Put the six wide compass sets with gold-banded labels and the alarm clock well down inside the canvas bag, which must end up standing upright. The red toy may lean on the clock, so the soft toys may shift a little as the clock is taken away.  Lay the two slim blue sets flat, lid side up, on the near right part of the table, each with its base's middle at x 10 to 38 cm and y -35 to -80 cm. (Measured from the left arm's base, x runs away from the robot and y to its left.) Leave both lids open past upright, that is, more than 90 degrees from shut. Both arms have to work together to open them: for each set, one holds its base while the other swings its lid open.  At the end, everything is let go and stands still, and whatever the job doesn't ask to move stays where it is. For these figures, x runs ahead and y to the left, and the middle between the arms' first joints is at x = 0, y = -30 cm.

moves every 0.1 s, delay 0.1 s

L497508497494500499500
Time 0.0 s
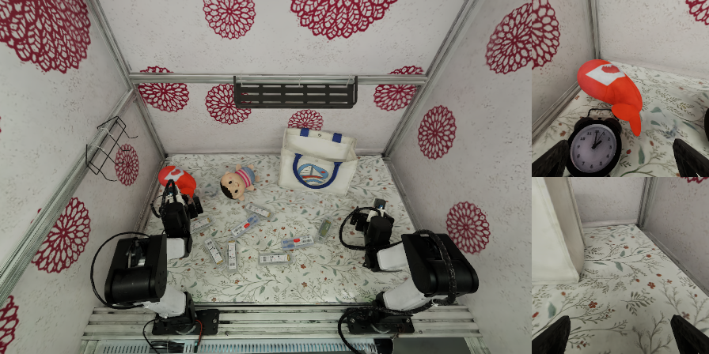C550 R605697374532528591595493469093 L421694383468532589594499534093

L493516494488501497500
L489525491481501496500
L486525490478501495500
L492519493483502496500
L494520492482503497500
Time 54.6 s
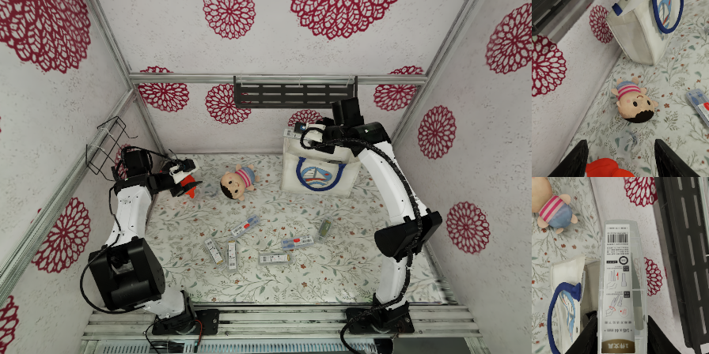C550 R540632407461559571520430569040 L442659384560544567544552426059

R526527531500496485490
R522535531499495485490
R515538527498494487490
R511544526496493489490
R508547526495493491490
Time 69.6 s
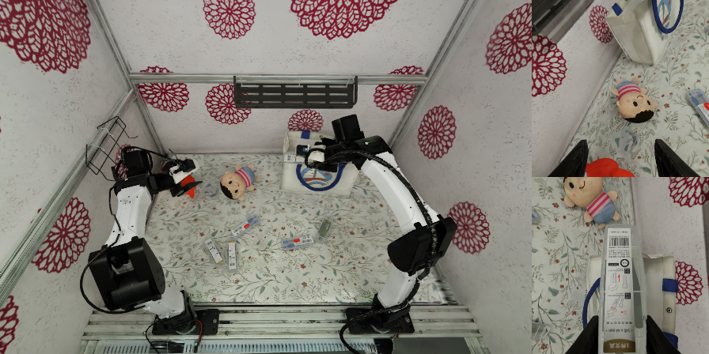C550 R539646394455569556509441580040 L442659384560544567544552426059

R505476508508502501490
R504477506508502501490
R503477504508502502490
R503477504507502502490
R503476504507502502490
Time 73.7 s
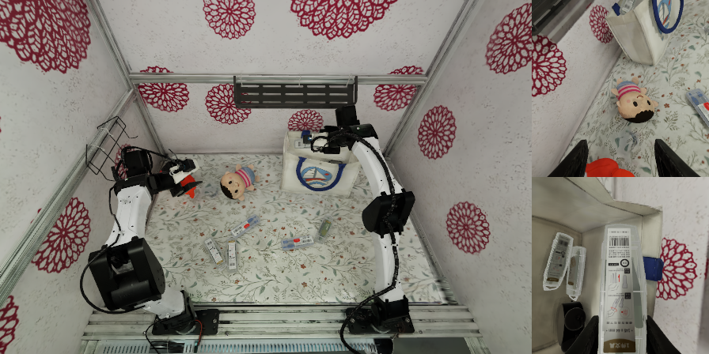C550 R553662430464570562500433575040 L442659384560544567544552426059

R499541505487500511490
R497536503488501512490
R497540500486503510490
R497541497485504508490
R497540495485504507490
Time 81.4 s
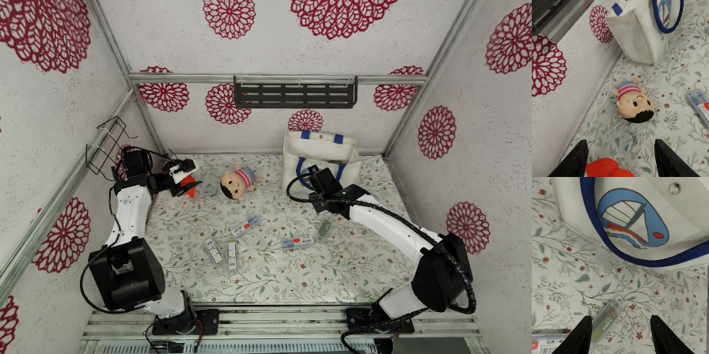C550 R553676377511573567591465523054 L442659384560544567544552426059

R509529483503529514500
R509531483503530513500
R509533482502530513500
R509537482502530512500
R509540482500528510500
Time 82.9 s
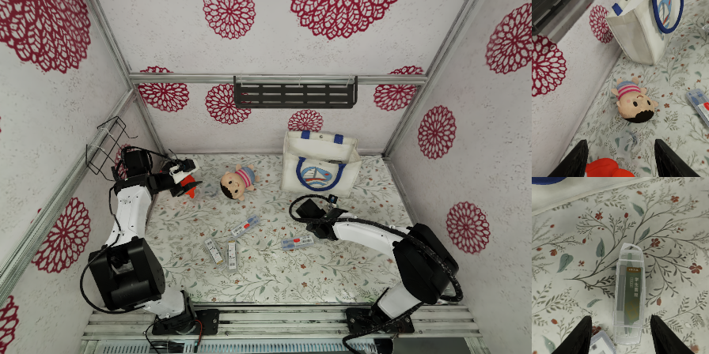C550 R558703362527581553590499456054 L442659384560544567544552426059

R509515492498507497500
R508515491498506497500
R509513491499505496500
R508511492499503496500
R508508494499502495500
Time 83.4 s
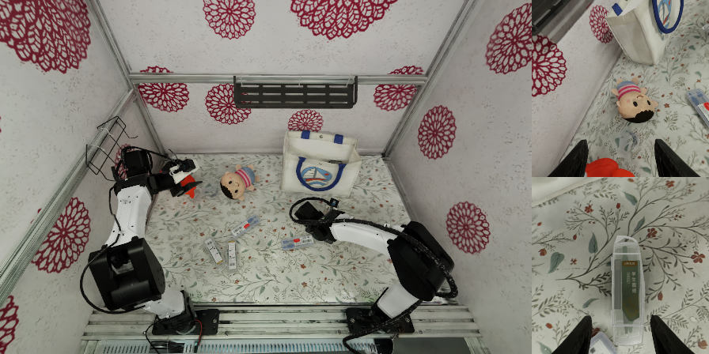C550 R558706361528582550587501450054 L442659384560544567544552426059

R508507496499501495500
R508506496498500495500
R508506496498500494500
R508506496498500495500
R507504496499500495500
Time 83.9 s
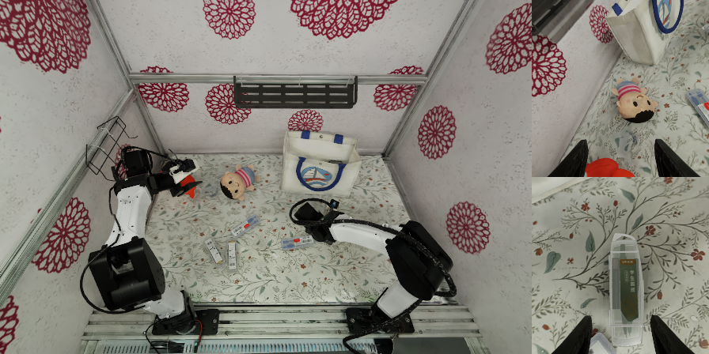C550 R559707360529582550586500449054 L442659384560544567544552426059

R505502496499500497500
R503500498
hold
hold
hold
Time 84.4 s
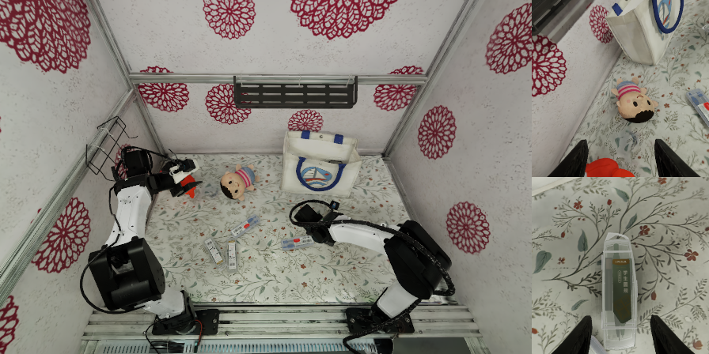C550 R560708359532581549586497449054 L442659384560544567544552426059

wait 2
R498507499
R495514499
R494521499
R492523500501499501500
R493522502503500502500
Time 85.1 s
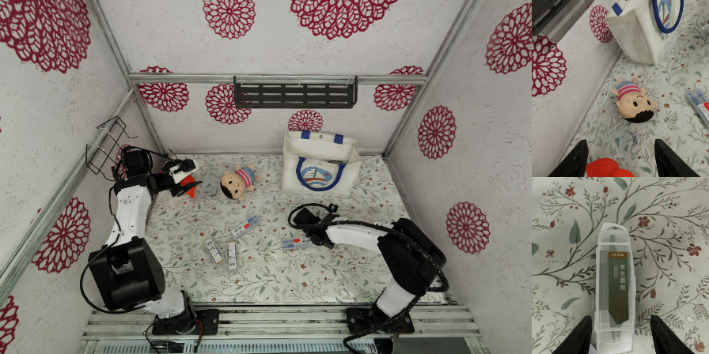C550 R560713358534582547586493450054 L442659384560544567544552426059

R493521505504500503500
R494514506504501503500
R493507506503501504500
R494504503501500504500
R495504501500500503500
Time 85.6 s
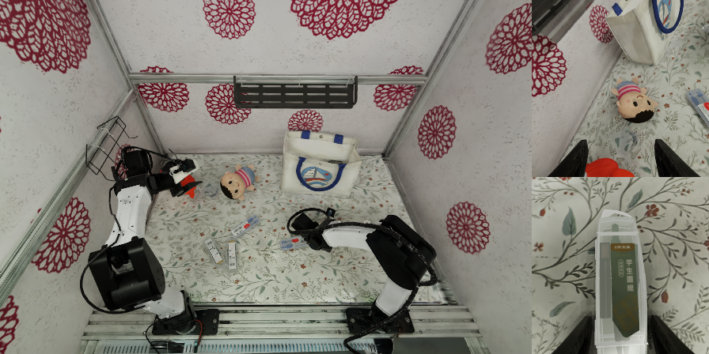C550 R559718358534580549586495450054 L442659384560544567544552426059

R496504501500500503460
R496504501500500503460
R497504500499500502460
R497504499499500502460
R497504499499500502460
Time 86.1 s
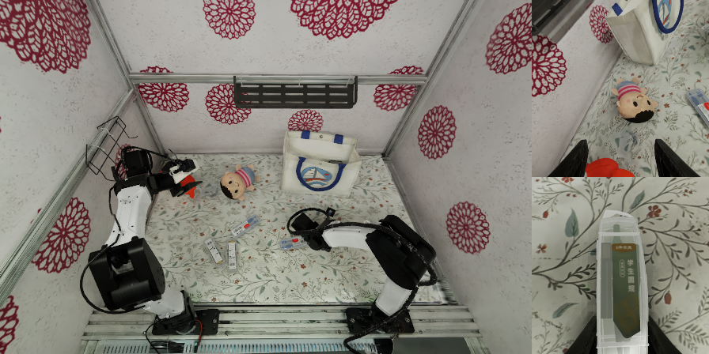C550 R559718359533580550586496450040 L442659384560544567544552426059

R497504499
R497504499
R497490499
R498476499
R497456500498495500490
R496437500498491500490
R496420503500484497490
R498415503501478495490
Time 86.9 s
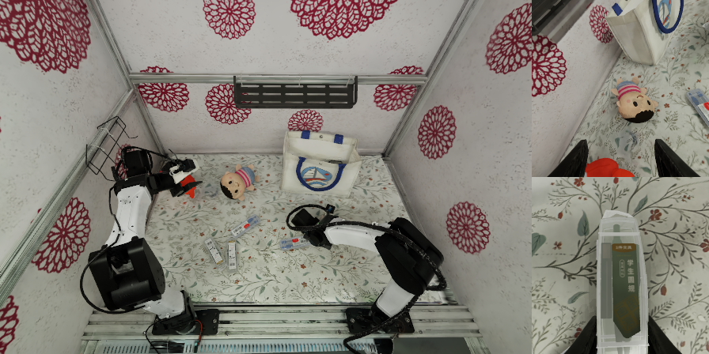C550 R557710358529582549589496454040 L442659384560544567544552426059

R501422500500474491490
R504430498499473489490
R504435499499472488490
R503437500500472488490
R502437502502472489490
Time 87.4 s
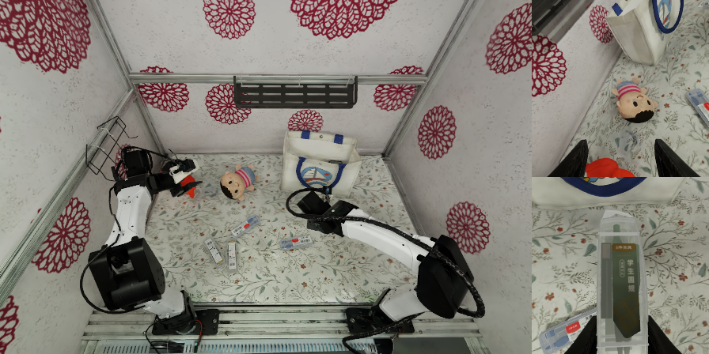C550 R553686360517582555598492482040 L442659384560544567544552426059

R502437503503472489490
R503437506504472489490
R503436508505472489490
R503436510506472489490
R504437512506472488490
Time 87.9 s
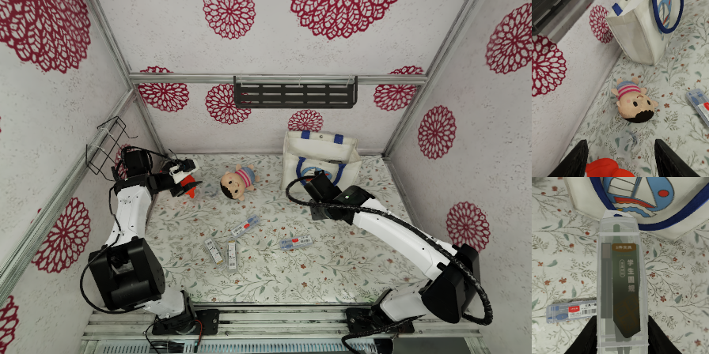C550 R550669364506581559597482515040 L442659384560544567544552426059

R504440516507473487490
R504445520506473486490
R505453526506473485490
R506457530506473484490
R507463531507475486490
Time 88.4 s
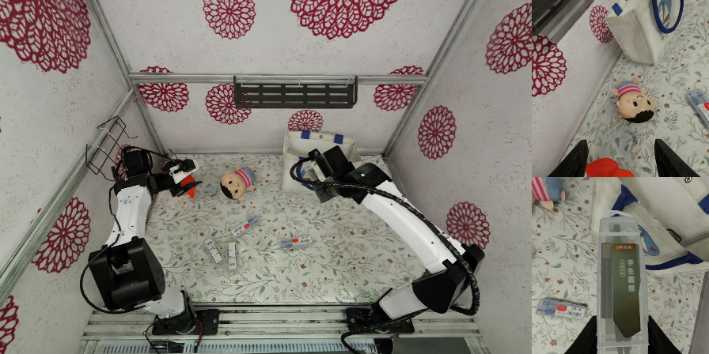C550 R548651373497577563586469542040 L442659384560544567544552426059

R506467529508478488490
R505472524508481490490
R504474519507485492490
R503474517508488494490
R504475515508490495490
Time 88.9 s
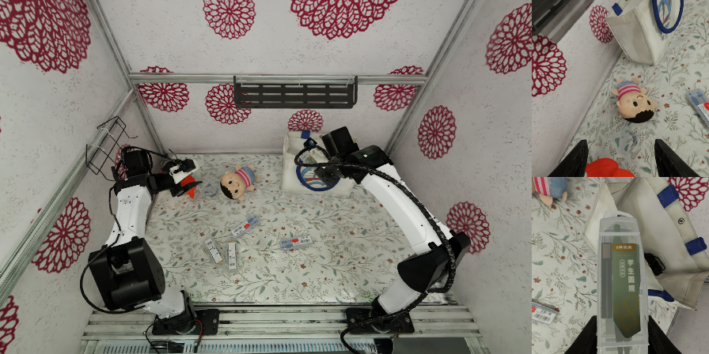C550 R549647384492576564570458558040 L442659384560544567544552426059

R505477512508492496490
R505476512508494497490
R504475511508495498490
R503474512508495499490
R504475511508495499490
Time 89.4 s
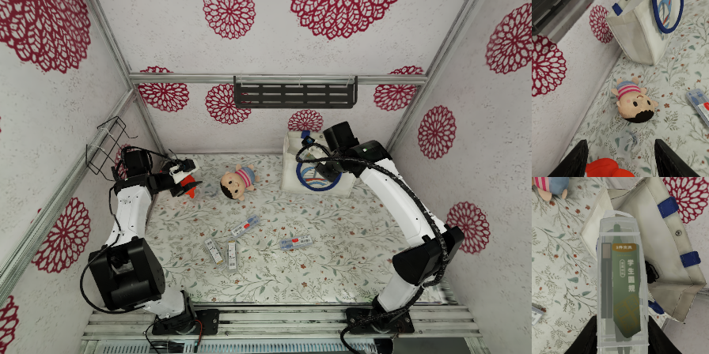C550 R549646388491576564562454563040 L442659384560544567544552426059

R504476510508496499490
R504477507508497500490
R503476505508498500490
R503475504508499501490
R503475504508499501490
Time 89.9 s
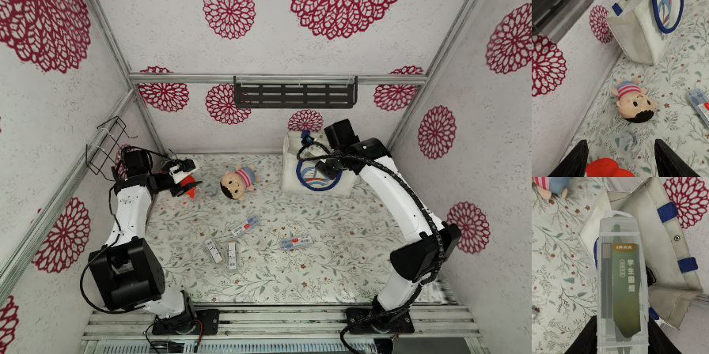C550 R550646390490576564559453566040 L442659384560544567544552426059

R503475504508500501490
R503475504508500501490
R503478503507500501490
R503485502505500501490
R503491500503500501490
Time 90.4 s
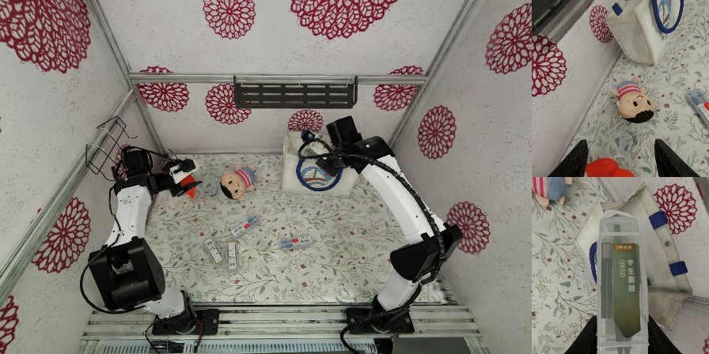C550 R550642391489573567559451564040 L442659384560544567544552426059

R502493498
R501493497
R501494497
R501495497
R500498498
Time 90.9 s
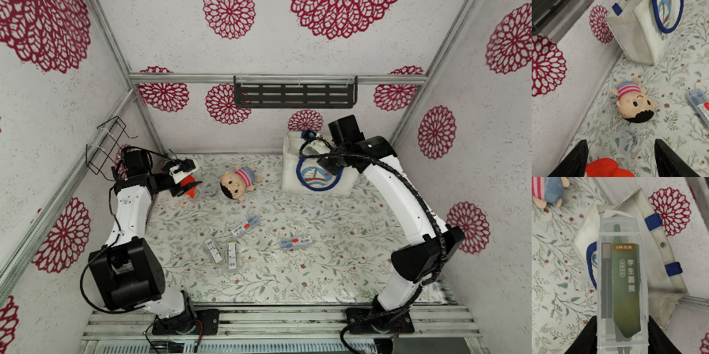C550 R550641391488572569559450563040 L442659384560544567544552426059

hold
R500503500
R500503500
R500503500
R500503500
R500503500
R500503500
R500503500
R500503500
R500502500
hold
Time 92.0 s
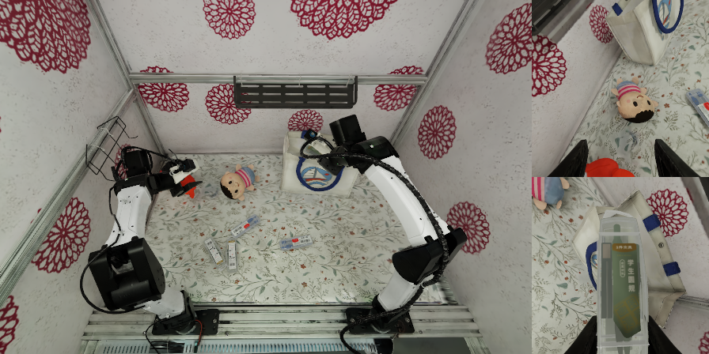C550 R550640391488571569559449563040 L442659384560544567544552426059

hold
R502500515502496497490
R503498529503491494490
R504496543506485491490
R501497551507481488490
R497502536505484490490
R494500533506482490490
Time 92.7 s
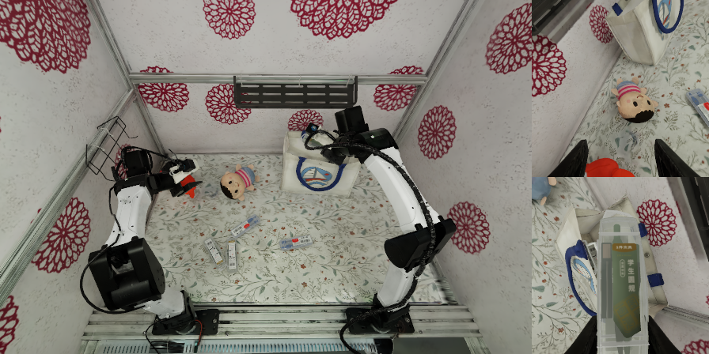C550 R553639402487569572548442565040 L442659384560544567544552426059

R493498534507479489490
R494499541508477488490
R495508544507476486490
R494525539503476485490
R492536534501476485490
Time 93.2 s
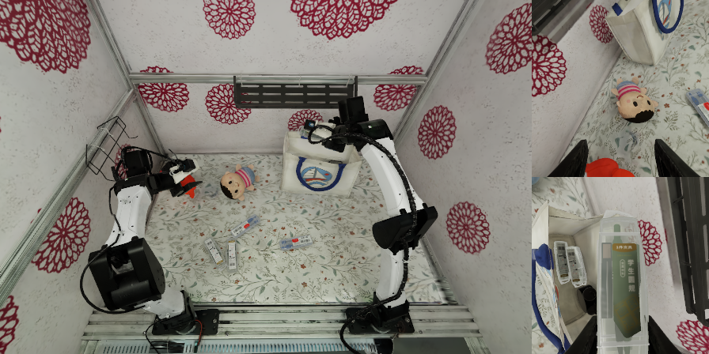C550 R553638416480564574525430567040 L442659384560544567544552426059

R492533523500480488490
R494533522499483492490
R496532523500484495490
R497537527500485496490
R498532520499488497490
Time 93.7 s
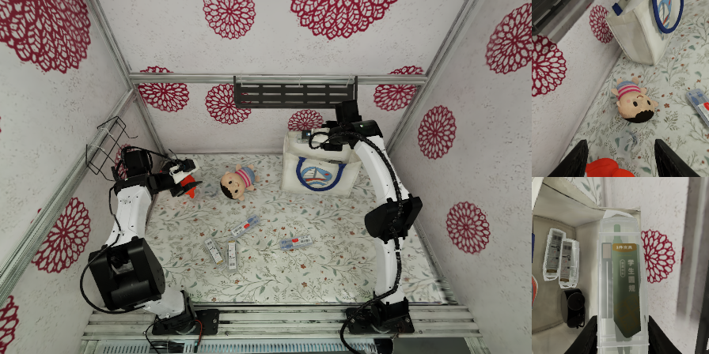C550 R553650424473568568502429571040 L442659384560544567544552426059

R499537519497491500490
R499538517495493504490
R501542520494495507490
R501538516494496505490
R500544511491499506490
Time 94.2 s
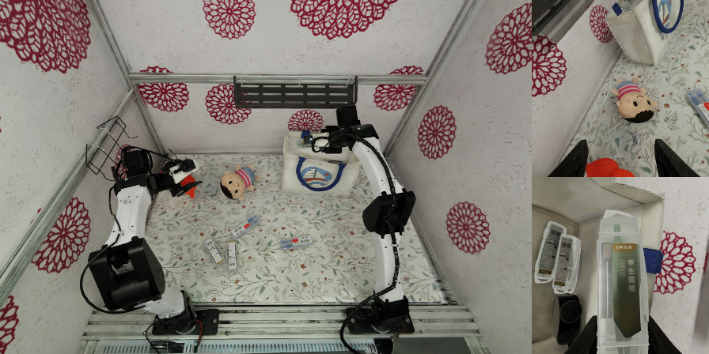C550 R556663431468570564497432573040 L442659384560544567544552426059

R497543506488501508490
R495540503488502509490
R495550500484505509490
R495556495481506508490
R494551493482506506490
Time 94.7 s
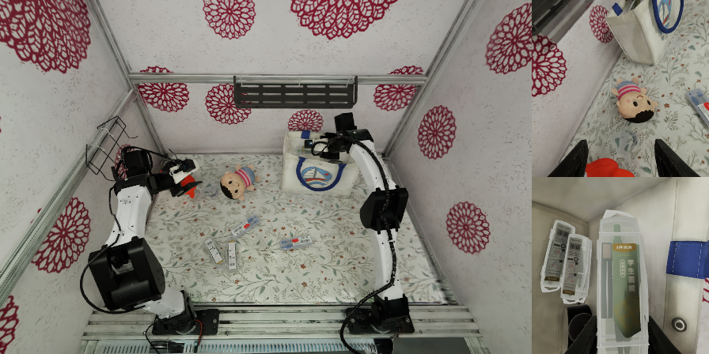C550 R556675433466574557504440580040 L442659384560544567544552426059

R492554492482505505490
R491556491482504504490
R490553493485503504490
R490551494486501504490
R491537494490500503490
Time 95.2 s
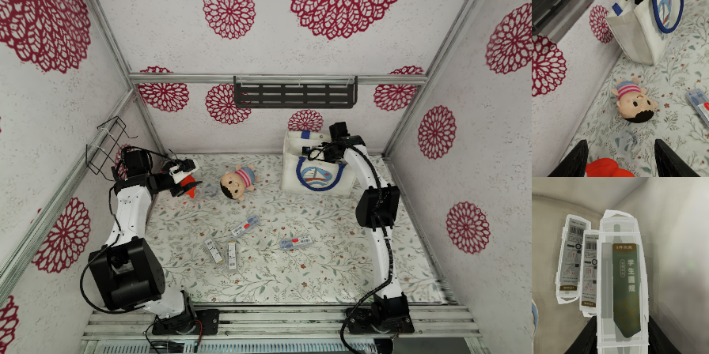C550 R556691434467581548511452587040 L442659384560544567544552426059

R491527494492500503490
R491517494494499503514
R491514494495499503511
R491514494494499503510
R492515494494499503500
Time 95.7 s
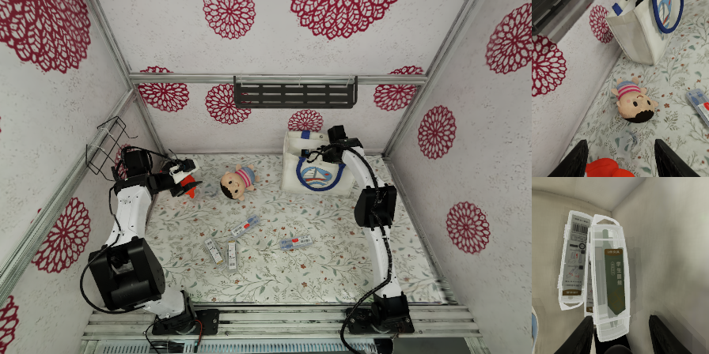C550 R556695434466582546512455589051 L442659384560544567544552426059

R493515493494499502500
R495514493495499501500
R499493494499499500500
R503473495503500499500
R507451499510497498500
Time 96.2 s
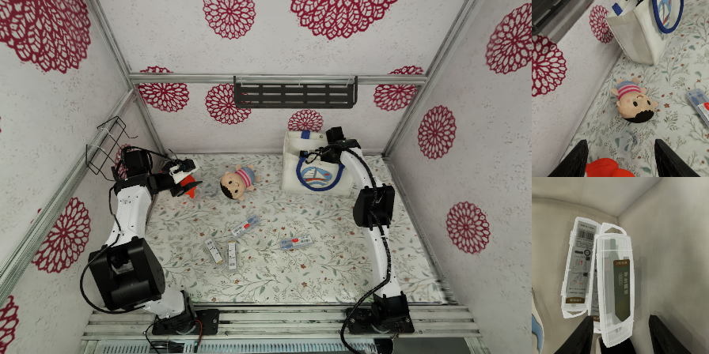C550 R554697433464583543512459590051 L442659384560544567544552426059

R509429503518495497500
R509430504518495497500
R506417504523492495500
R505416505526490493500
R500413497525492489500
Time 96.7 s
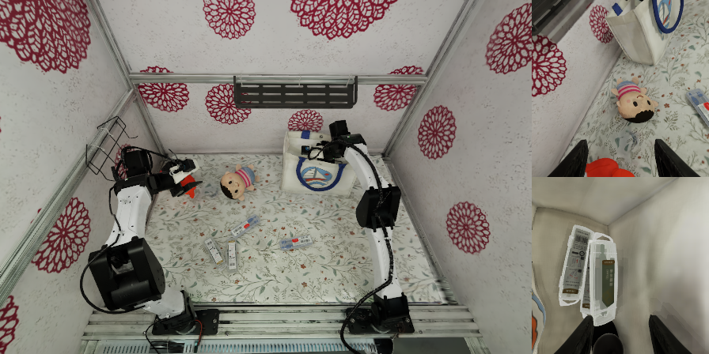C550 R554684432463579549506449586051 L442659384560544567544552426059

R496408488524494487500
R499425489519498489500
R496425479515503493500
R498426473512509496500
R504441477509510497500
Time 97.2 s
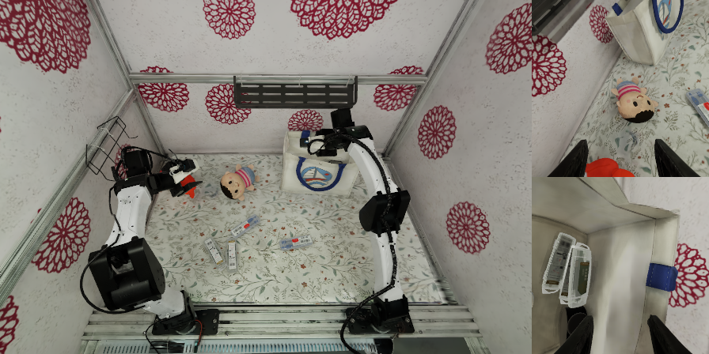C550 R550663428465571561496434575051 L442659384560544567544552426059

R507456484507508498500
R511473492505506498500
R513486497503505497500
R512488498502505497500
R512487498503504498500
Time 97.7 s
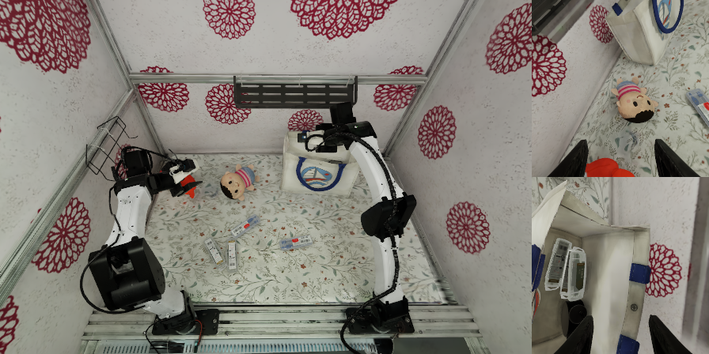C550 R548653424468569565498431572051 L442659384560544567544552426059

R510486499503503499500
R507485499504502499500
R505486499504502500500
R504488499503501500500
R502492500
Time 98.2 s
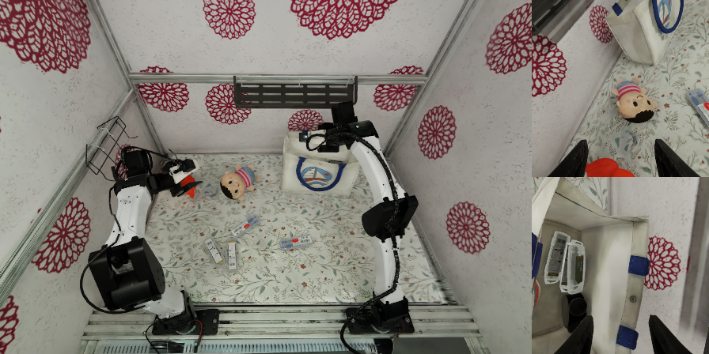C550 R550651423472569567499430572051 L442659384560544567544552426059

R500498502
R499502503
R498502503
R498503502
R498505502
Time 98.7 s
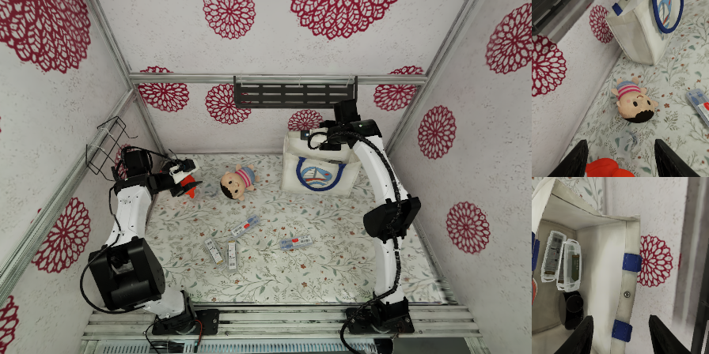C550 R551648423472567569500428570051 L442659384560544567544552426059

R499510502
R499510502
R499510502
R499509502
R499509502
R499506501
R499502499
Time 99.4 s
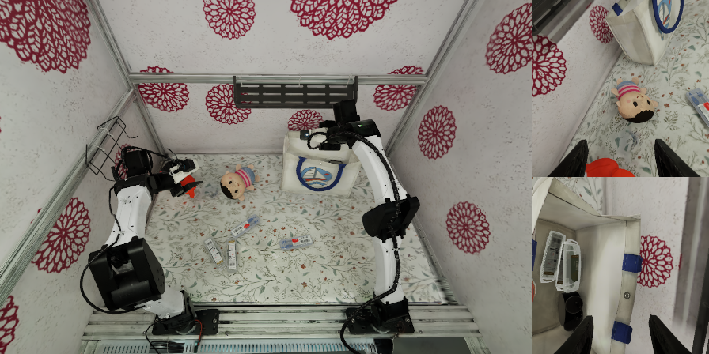C550 R551649423472568568500429570051 L442659384560544567544552426059

R491493488499502502500
R482487477498505505500
R478481470498507506500
R470474463499508507500
R468468461500509509500
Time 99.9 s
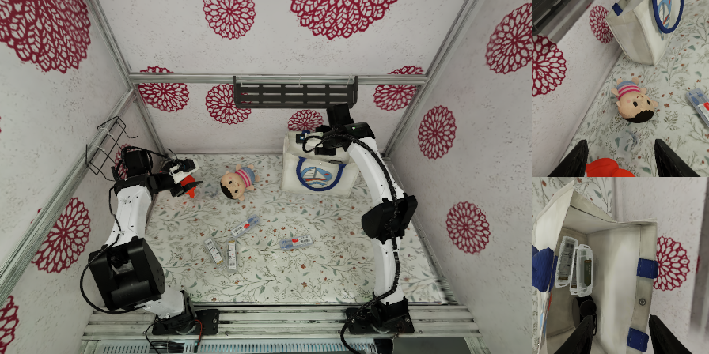C550 R546653420473571565504434575051 L442659384560544567544552426059

R470473460499510509500
R481479469499509507500
R482490471497509507500
R480495471497510507500
R475498467496510508500
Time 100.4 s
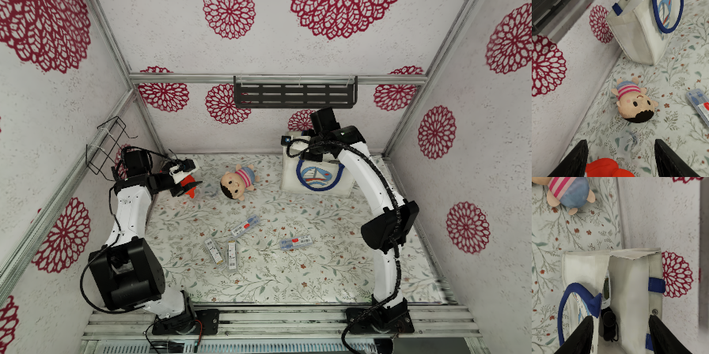C550 R533650409472572563514438577051 L442659384560544567544552426059

R478490473500508507500
R477488475502508508500
R478490477502510509500
R476495474501511510500
R480492481503509509500
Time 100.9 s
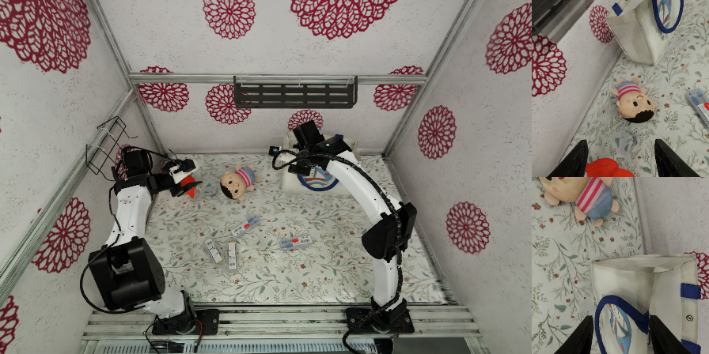C550 R524657398474577558523446581051 L442659384560544567544552426059

R478494480503508509500
R478494481503509510500
R475497477502510510500
R480492482503509509500
R478494482503509510500
